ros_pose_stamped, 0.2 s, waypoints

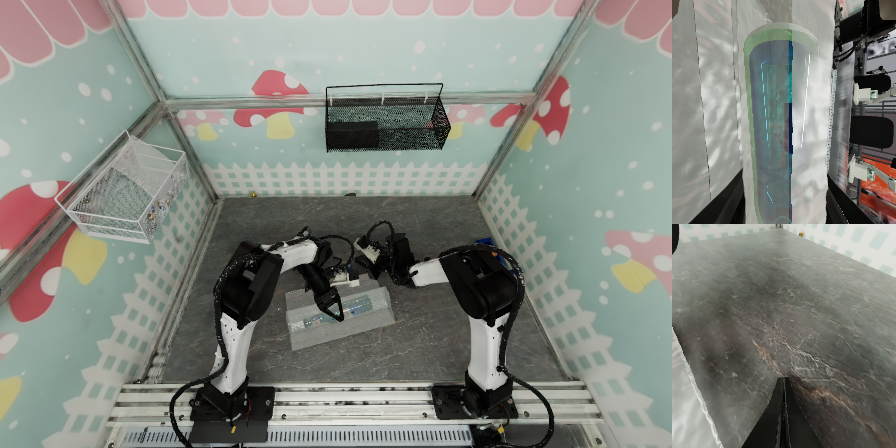R 416 -37 13, 44 72 -53, 86 -51 2, 0. L 220 37 37, -58 -52 -63, -68 -13 72, 54. Camera -58 45 796, 63 0 -77, -1 -100 0
right_pose: {position: {x: 0.4163, y: -0.0375, z: 0.0128}, orientation: {x: -0.760, y: -0.435, z: -0.423, w: 0.232}}
right_gripper: {position: 0.0000}
left_pose: {position: {x: 0.2198, y: 0.0372, z: 0.0373}, orientation: {x: 0.745, y: -0.510, z: -0.100, w: 0.417}}
left_gripper: {position: 0.0536}

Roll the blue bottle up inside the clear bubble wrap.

right_pose: {position: {x: 0.4165, y: -0.0354, z: 0.0050}, orientation: {x: -0.763, y: -0.436, z: -0.412, w: 0.241}}
left_pose: {position: {x: 0.2271, y: 0.0537, z: 0.0335}, orientation: {x: 0.761, y: -0.504, z: -0.086, w: 0.399}}
left_gripper: {position: 0.0424}
